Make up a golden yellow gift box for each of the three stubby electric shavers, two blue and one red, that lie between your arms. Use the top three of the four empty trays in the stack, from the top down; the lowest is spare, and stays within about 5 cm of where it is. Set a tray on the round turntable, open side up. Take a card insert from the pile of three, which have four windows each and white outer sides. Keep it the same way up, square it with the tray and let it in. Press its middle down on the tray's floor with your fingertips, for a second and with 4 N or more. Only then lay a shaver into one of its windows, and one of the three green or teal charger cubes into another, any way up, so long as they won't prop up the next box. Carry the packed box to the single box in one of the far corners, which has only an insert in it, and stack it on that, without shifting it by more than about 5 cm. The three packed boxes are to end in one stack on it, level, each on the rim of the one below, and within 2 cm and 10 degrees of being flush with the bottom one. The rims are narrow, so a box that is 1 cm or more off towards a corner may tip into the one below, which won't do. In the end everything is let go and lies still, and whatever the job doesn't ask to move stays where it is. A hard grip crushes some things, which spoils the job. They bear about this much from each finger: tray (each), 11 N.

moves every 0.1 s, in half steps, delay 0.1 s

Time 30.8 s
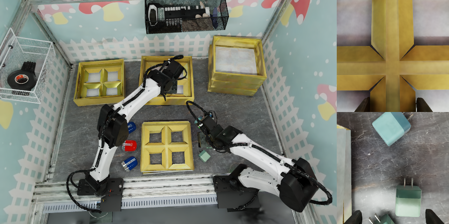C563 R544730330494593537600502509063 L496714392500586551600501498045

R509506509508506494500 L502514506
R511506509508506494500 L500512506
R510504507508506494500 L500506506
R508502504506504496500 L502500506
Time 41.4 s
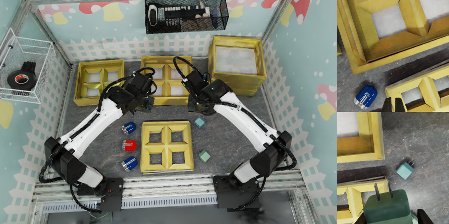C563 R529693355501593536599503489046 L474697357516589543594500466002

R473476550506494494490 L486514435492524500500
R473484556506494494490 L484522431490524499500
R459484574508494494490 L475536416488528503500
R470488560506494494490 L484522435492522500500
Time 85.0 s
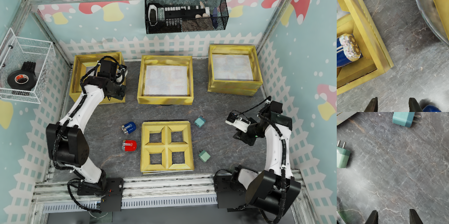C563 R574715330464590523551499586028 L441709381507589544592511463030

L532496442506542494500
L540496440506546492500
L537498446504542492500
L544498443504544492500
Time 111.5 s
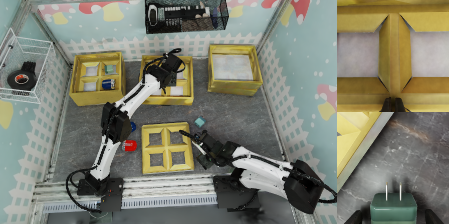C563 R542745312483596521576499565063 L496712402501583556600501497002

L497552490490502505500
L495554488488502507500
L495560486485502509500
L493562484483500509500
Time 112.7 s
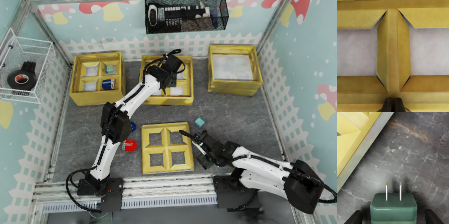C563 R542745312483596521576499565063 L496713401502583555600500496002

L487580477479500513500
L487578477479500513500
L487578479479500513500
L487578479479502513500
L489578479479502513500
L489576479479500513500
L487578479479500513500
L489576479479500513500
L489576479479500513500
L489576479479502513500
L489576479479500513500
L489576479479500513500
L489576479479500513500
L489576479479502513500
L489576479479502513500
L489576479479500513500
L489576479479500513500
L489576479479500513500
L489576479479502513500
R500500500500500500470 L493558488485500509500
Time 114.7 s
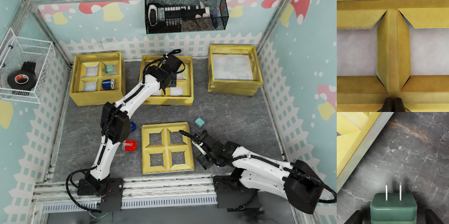C563 R542745312483596521576499565063 L496713401502583555600500496002

R500500500500500500470 L496540494492500507500
R500500500500500500484 L502516502500500504500
R500500500500500500492 L505494510508500500500
R502478498500500500492 L509470519514498495500
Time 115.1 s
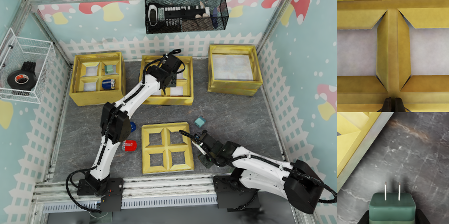C563 R542745312483596521576499565040 L496713401502583555600500496002

R502456496500500500492 L508446527523496491500
R500418506502504502490 L501418516521496491500
R489388517504506506490 L494390506521496491500
R479376547504514506490 L483364491520496493500
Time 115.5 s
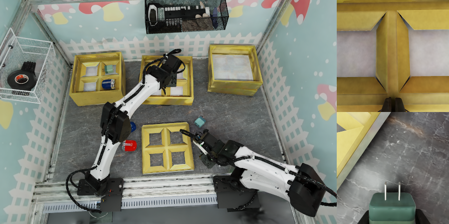C563 R543739312484597520576499565040 L496712401502583556600500496002

R476382563502522506490 L475342478521498491500
R485424547500518502490 L477362483520498493500
R483442541500514502490 L466390470516506493500
R484448539500516502490 L457426457512514495500
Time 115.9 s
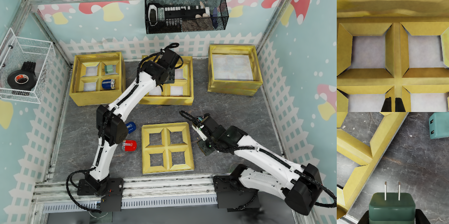C563 R539723321484596523581500558040 L493697397504581558600498496002

R473432556504520506490 L449450443508522496500
R471440550506518508490 L470446470513518491500
R473442550506518508490 L475440480517522487500
R473440550504520506490 L475444476517526487500
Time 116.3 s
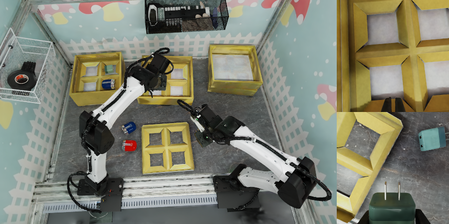C563 R536716327484596524585501553040 L485697387507584553599499488002

R466430564506524506490 L463458456513530489500
R473442550508520506490 L476450474515524489500
R477444551508520506490 L477444477517526489500
R481444553506522504490 L476448472515530489500
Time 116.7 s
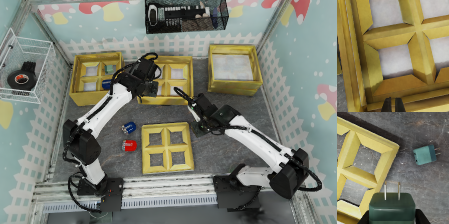C563 R531708335484595526589503546040 L478696378514586550597497478002

R472432568508526504490 L463462454511534491500
R477444555508520504490 L472458470513526491500
R481446555508522504490 L474460470513528491500
R483448557506524502490 L472474466510532493500
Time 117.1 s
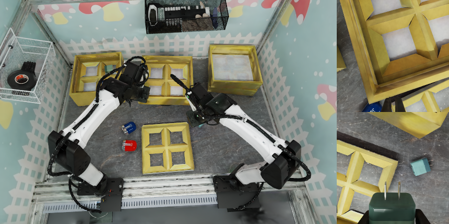C563 R526701343484594529592504538040 L471695371522586546594494466002

R474440573508526504490 L459490453506536494500
R479452557508522504490 L472482468510530495500
R483458557508522504490 L474488470510532495500
R482464563508524502490 L474500470510536495500
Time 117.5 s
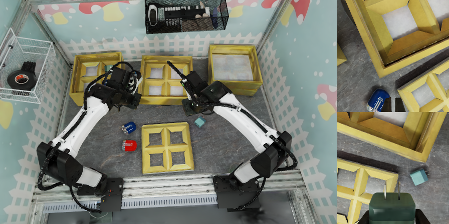C563 R522694352485594531595505530040 L464697363528587541589492455002

R473458583510528503490 L460518464506538496500
R480468565508524502490 L473504478510530497500
R482476565508524502490 L479508483512532495500
R484484569506524502490 L479518483512534495500
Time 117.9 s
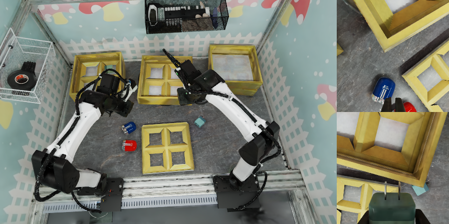C563 R518691362487593534598505521040 L457703357533588533583490445002

R475486589508528502490 L467534480510536495500
R480490569508522502490 L478516495512528495500
R482500565508522500490 L484516499516530495500
R482504565508522500490 L482522497516532495500
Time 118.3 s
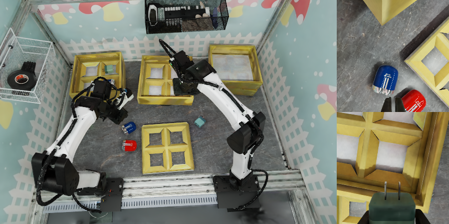C563 R514691372490593536599506512040 L451711351536590525576487436002

R475506585510526503490 L471538490514534495500
R482506567508522502490 L480522499514528495500
R489522551506518500490 L484522503516530495500
R493530542506516500490 L484532505516532495500
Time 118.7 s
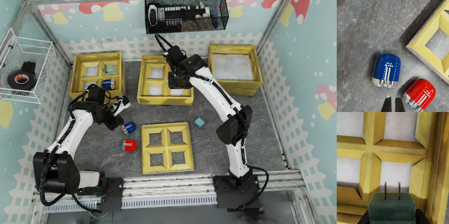C563 R509695383493593537600506504040 L445719347540590519567486427002

R489534545508516500490 L476548499512532497500
R489546543508514500490 L488552503510528497500
R492550536508510500490 L501542512514524497500
R494536526510508503490 L511522521516518495500
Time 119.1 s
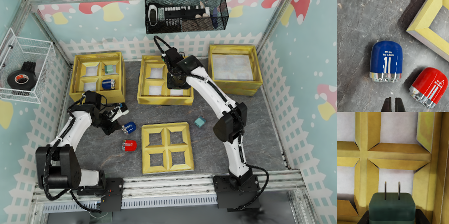C563 R509701385495593536600505500040 L442729344541590513560484421002

R494524526512508503490 L511504525516510495500
R492508526516508507490 L508492527516506495500
R492500526518506507490 L509488525514506495500
R495490524516506507490 L509490521512506495500
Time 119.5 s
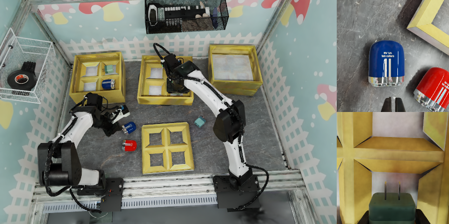C563 R509711385497594534600503499040 L442732344541590513556486419002

R495476524518506507490 L509490519510504495500
R495474520516506507490 L509490517510504495500
R497480518516506507490 L507490514508504494500
R497482516514506507490 L505492510506502496500
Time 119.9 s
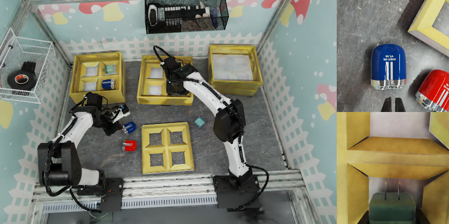C563 R508714386497594534600504499040 L442731345543589515555487418002

R497484516514506507490 L504494508
R497484516514506505490 L500496506
R497486516512506505490 L500496504
R497486516512506505490
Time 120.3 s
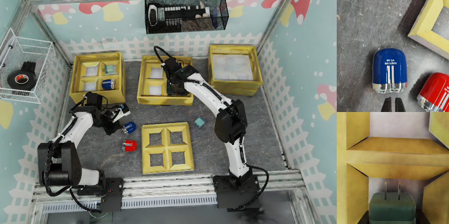C563 R509714386496593536600505499040 L443731346544588516554488417002

R497486516510506505490
R497486514510506505490
R497486514510506503490
R497486512508504502490
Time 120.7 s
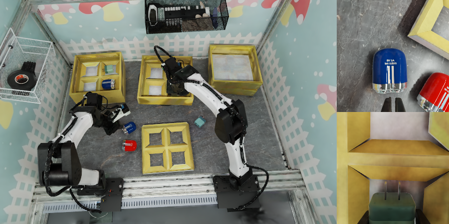C563 R508714387496593537600505499040 L443731346544588516554488417002

R500486508506502502490
R500488506
R500488504
R500490502
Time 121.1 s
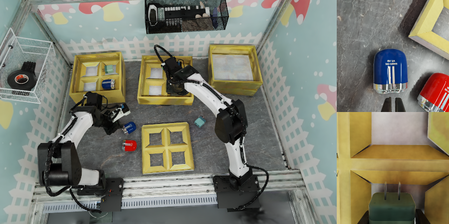C563 R508714388495592539600506497040 L443730347544588516554488417002

R502490500
R500490500
R500490500
R500492500
R500494500
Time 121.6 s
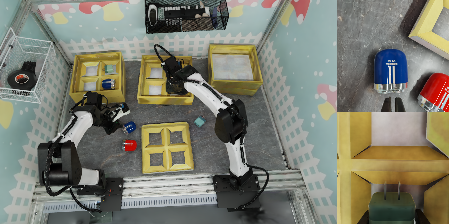C563 R508713388495592540600506497040 L443730347544588517554489417002

R500494500
hold
hold
hold
L498502498500500500540
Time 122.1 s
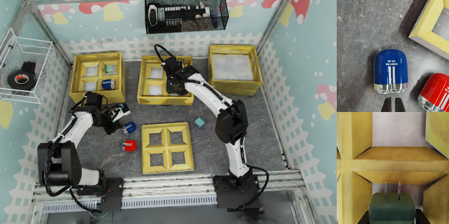C563 R508713388495591540600506497040 L443730347544588517554488417002

L500500498500500500540
L500502498500500500540
L500502498500500500538
L498502498500500500528
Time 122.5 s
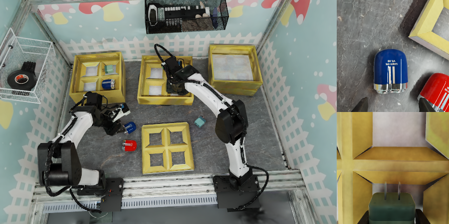C563 R508712388495591540600507497040 L443730347544588517554488417060

L500502498500500500510
L500500498
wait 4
L504520502
L510540507
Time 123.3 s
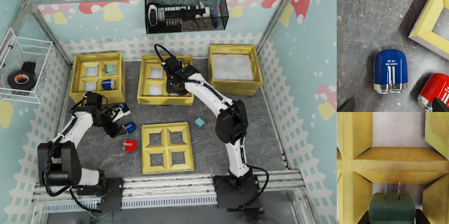C563 R508712388495591540600507497040 L443730347544588517554489417078

L515552509
L517556511
L521546515
L517536517
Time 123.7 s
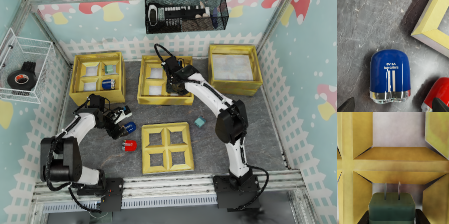C563 R508712388495591540600507497040 L444737347544588515554487417078

L513530515
L511528511
L511528509
L510530507
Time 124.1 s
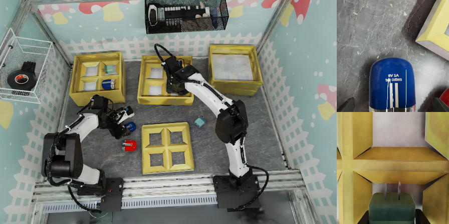C563 R508712388495591540600507497040 L446740349545588517554488417078

L510530505
L508528504
L506522502
L502518502
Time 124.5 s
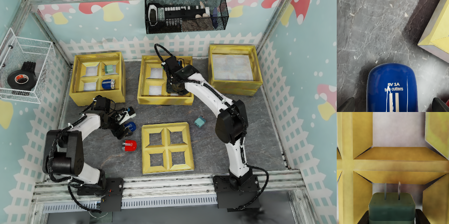C563 R508712388495591540600507497040 L448742349545588517554488417078

L500516500
L500514498
L500516498
L500516496
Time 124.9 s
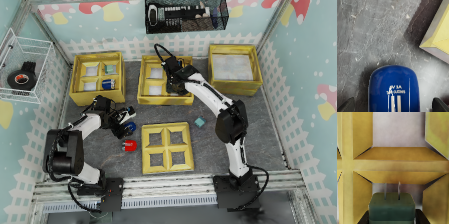C563 R508712388495591540600507497040 L448743350545587518555489417078

L500514496
L500508498
hold
hold
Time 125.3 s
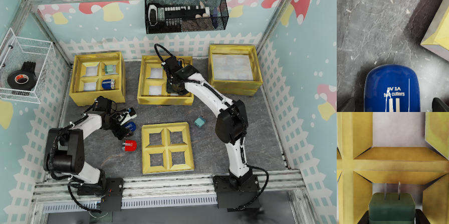C563 R508712388495591540600507497040 L448744349544588517555489417078

hold
hold
hold
R500502500500500500514 L500500500500500500467
R500502500500500500512 L500500500500500500467
